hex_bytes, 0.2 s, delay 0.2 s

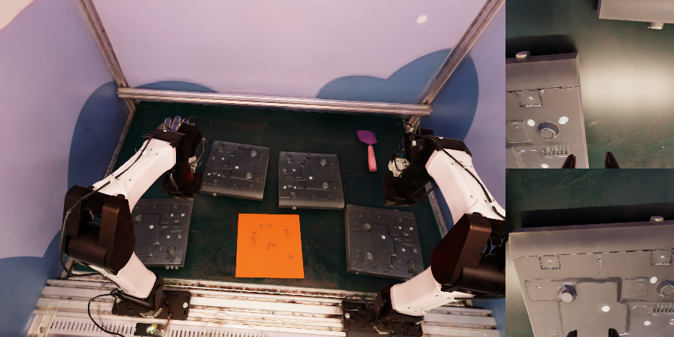R 404 709 354, -1 100 -1, 98 0 -18, 19. L -178 735 379, 0 100 -3, 100 0 -7, 19. Camera 851, 1 84 55, 100 -2 0

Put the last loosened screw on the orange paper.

800800800800800800CCB81B7387EC7F18017B1CBF
